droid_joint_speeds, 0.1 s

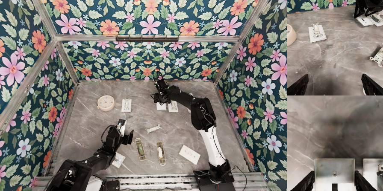R joints 25 138 112 -40 12 29, 520 -104 35, 43 -2 -90, -11 -99 -3, 66. L joints -27 73 12 33 -1 -2, 292 161 84, 79 -37 -48, -42 -91 1, 91. Camera -108 106 923, 61 -8 -79, -11 -99 2

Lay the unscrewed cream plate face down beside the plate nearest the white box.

[0.01, -0.01, -0.03, 0.01, 0.01, 0.00, 0.73, 0.00, 0.00, 0.00, 0.00, 0.00, 0.00, 0.00]
